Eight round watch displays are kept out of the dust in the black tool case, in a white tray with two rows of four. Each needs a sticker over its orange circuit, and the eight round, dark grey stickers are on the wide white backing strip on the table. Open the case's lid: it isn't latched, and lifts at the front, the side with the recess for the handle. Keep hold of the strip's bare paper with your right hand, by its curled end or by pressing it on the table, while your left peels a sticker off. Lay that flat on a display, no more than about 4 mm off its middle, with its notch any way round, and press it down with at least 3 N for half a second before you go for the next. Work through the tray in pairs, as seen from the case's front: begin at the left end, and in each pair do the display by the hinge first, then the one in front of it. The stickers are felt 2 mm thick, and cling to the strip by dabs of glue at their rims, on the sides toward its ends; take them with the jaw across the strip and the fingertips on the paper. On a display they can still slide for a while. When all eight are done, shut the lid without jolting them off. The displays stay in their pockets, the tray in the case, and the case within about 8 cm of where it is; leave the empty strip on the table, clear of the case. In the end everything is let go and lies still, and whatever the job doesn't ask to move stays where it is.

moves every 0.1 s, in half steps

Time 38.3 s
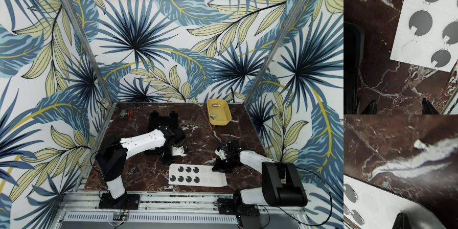C548 R565718330450587505586550493000 L498696331501600498512497401049

R509518484493500492500 L549538384510594503500
R511518483493500492500 L531568421507562502500
R511518485493502492500 L519588454506534500500
R511518483493502492500 L508584488506514498500
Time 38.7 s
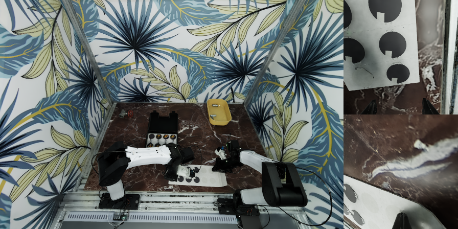C548 R565718330450587505586550493000 L502705316499600499480499402049

R511518483493500492500 L508570503506506498500
R511518483493500492500 L509550507505504496500
R511518483493500492500 L509542505503504497500
R511518483493500492500 L501540504
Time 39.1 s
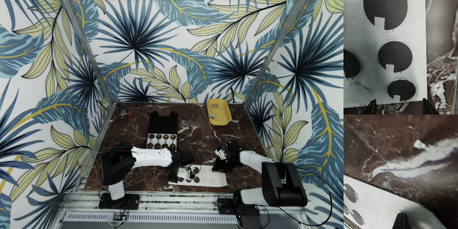C548 R565718330450587505586550493000 L504711317501600501479501402049

R511518483493500492500 L496538501
R509518484493500492500 L494534500
R509518484493500492500 L494532500
R511518483493500492500 L491528499
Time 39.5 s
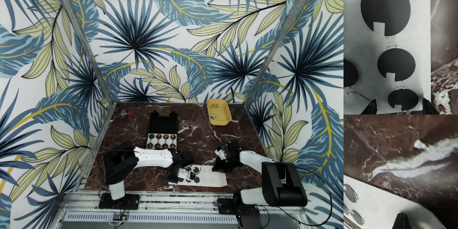C548 R565718330450587505586550493000 L505713317502600501479502402049

R511518485493502492500 L489526500
R511518483493502492500 L489522498
R511518483493500492500 L489520498
R511518483493500492500 L489520498
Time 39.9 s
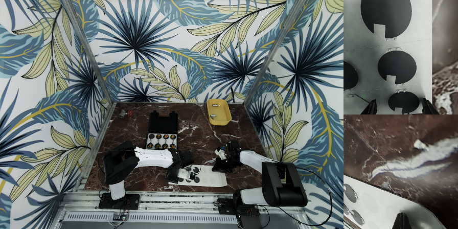C548 R565718330450587505586550493000 L505714317502600501479502402049

R511518483493500492500 L487520499
R511518483493500492500 L489516498
R511518483493500492500 L494508500
R511518483493500492500 L496508500
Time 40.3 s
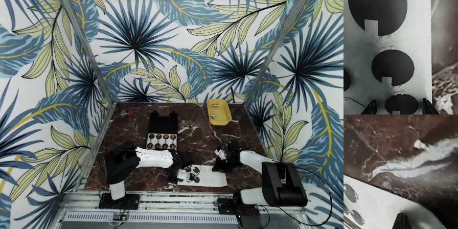C548 R565718330450587505586550493000 L504715317501600501478501402049

R509518484493500492500 L496506500
R509518484493500492500 L496506500
R511518483493500492500 L496506500
R511518483493502492500 L496506500
R511518483493502492500 L495506498
R511518483493500492500 L495506498
R511518483493500492500 L496506500
R511518483493500492500 L493506498
R511518483493500492500 L495506498
R511518483493500492500 L493506498501500502495
R511518483493500492500 L495506498501500502495
R509518484493500492500 L495506498499500503492
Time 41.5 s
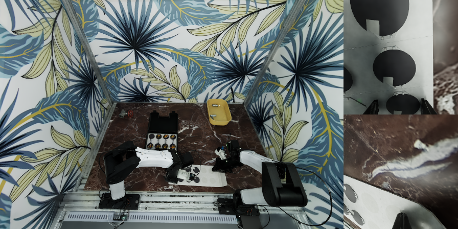C548 R565718330450587505586550493000 L504715317501600502478502403045

R509518484493500492500 L494506496499500503492
R511518483493500492500 L494506496499500503492
R511518485493502492500 L495506498499498503492
R511518483493502492500 L495506498499498503492
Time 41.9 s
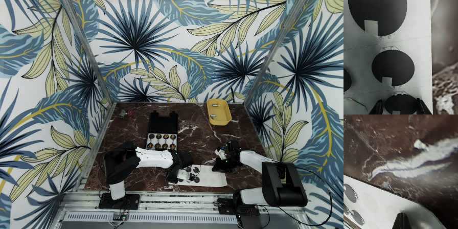C548 R565718330450587505586550493000 L504715317501600502477502403035

R511518483493500492500 L495506498499498503492
R511518483493500492500 L495506498499498503492
R511518483493500492500 L496506500498498501492
R511518483493500492500 L496506500498498501495
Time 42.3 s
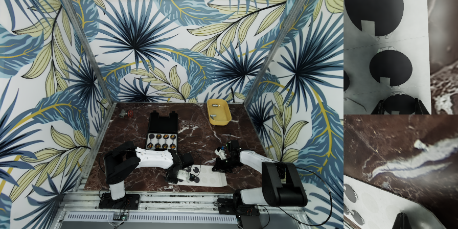C548 R565718330450587505586550493000 L504715316501600501477502403033

R511518483493500492500 L496506500499498503506
R511518483493500492500 L496506500491498504500
R509518484493500492500 L496504500483498507500
R509518484493500492500 L496502501473498508500
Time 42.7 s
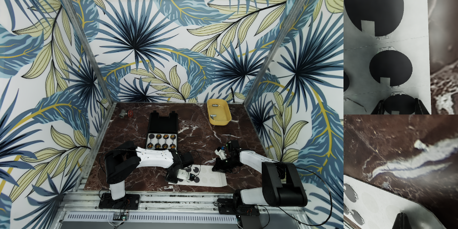C548 R565718330450587505586550493000 L504715317500600499476499403033

R511518483493500492500 L497500499463498510500
R511518483493502492500 L498498494458498508500
R511518483493500492500 L495498493461500509500
R511518483493500492500 L494478491472500506500
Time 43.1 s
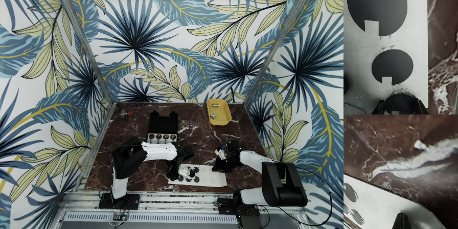C548 R565718330450587505586550493000 L504714318497599483478483404033

R511516483493500492500 L498458494484500504500
R511516483493500492500 L495410498494498502500
R511518483493500492500 L494364500498496501500
R511518483493500492500 L466364539506492498500
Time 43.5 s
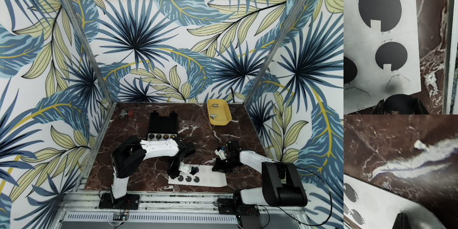C548 R565718330450587505586550493000 L505705319495598480478479405033

R511516483493500492500 L430384575509488496500
R511516483493500492500 L396432607513484501500
R511518483493500492500 L388466619514488503500
R511518483493500492500 L393482621518494502500
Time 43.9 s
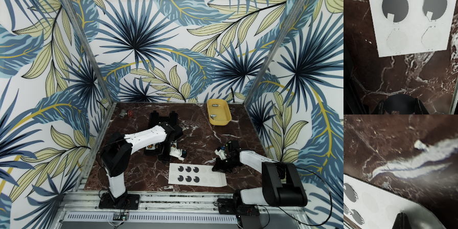C548 R565718330450587505586550493000 L491697337498599485489485402033

R511518483493500492500 L397488622519498499500
R511516483493500492500 L401488627520498496500
R511518483493500492500 L408488633524498495500
R509518484493500492500 L417504629522500496500
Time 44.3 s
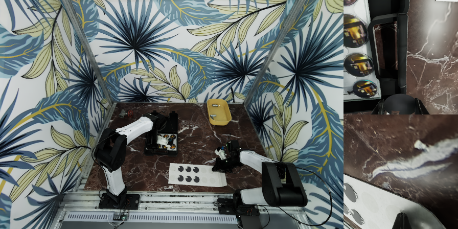C548 R565718330450587505586550493000 L473698356498600493496493400033

R509518484493500492500 L429518627522500496500
R511516483493500492500 L459534587516504496500
R511518483493502492500 L486540553513506495500
R511516483493502492500 L505520528511506496500
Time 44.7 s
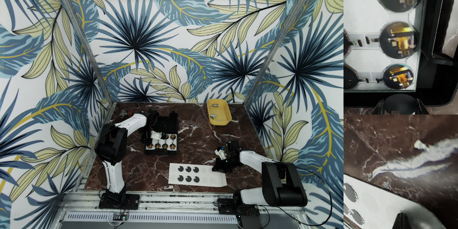C548 R565718330450587505586550493000 L464705368499600499497499400033

R511518483493500492500 L509508512507504495500
R511518483493502492500 L508496510505502496500
R511516483493500492500 L507492506
R511518483493500492500 L505492502
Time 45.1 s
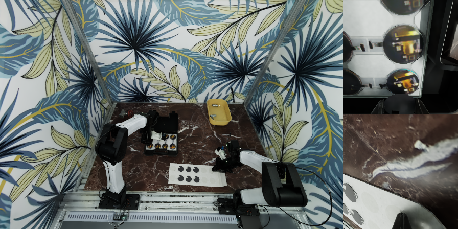C548 R565718330450587505586550493000 L465707369499600501495501400033

R511518483493500492500 L504492500
R511518483493500492500 L504492500
R511516483493500492500 L504492500
R511518483493500492500 L504492500
R511518483493500492500 L504492500
R511516483493500492500 L504492500
R511518483493500492500 L504492500
R511518483493500492500 L503492501
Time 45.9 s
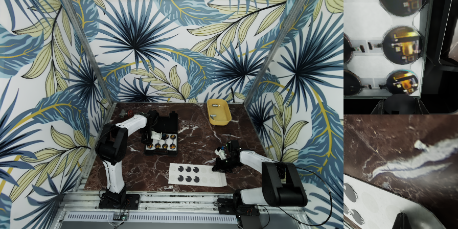C548 R565718330450587505586550493000 L465707369500600501495501400033

R511516483493500492500 L503492503
R511516483493500492500 L501494504
R511518483493500492500 L501496502
R511518483493500492500
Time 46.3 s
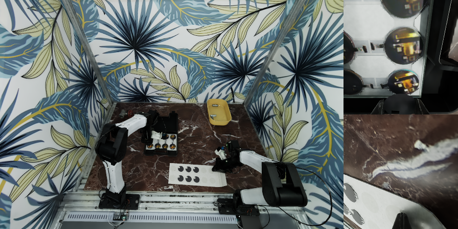C548 R565718330450587505586550493000 L465706369500600501495501400033

R511516483493500492500
R511518483493500492500 L501508497
R511518483493500492500 L503516497
R509516484493500492500 L503524497
R511518483493500492500 L502528495
R511518483493500492500 L500530494
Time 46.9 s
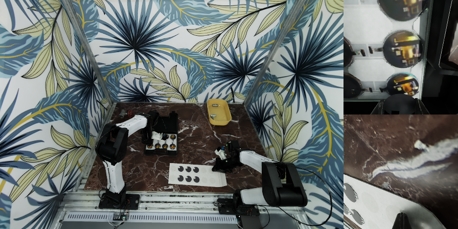C548 R565718330450587505586550493000 L466707369501600501495501400033

R511516483493500492500 L499532496
R511518483493500492500 L499534498
R511518483493500492500 L499532498
R511518483493500492500 L499532498
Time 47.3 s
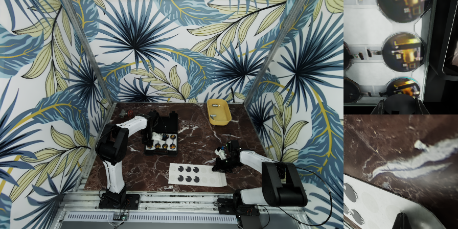C548 R565718330450587505586550493000 L466709369501600502494502400033

R511516483493500492500 L499530496
R511518483493500492500 L498528494
R511518483493500492500 L497528493
R511516483493500492500 L496528491494498502500
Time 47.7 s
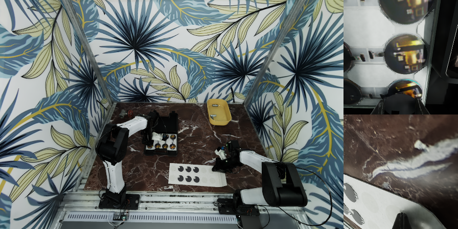C548 R565718330450587505586550493000 L466710369501600503495503400033

R511516483493500492500 L495524493
R509516484493500492500 L497516497
R509518484493500492500 L498506501
R511518483493500492500
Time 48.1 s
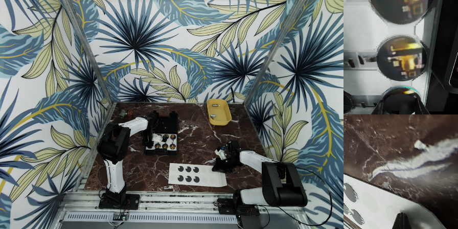C548 R565718330450587505586550493000 L466712369501600501495501400033

R511516483493502492500
R511518483493502492500
R511518483493500492500
R511518483493500492500
R511516483493500492500
R511516483493500492500 L499500498501500502517
R511516483493500492500 L499500498501500502517
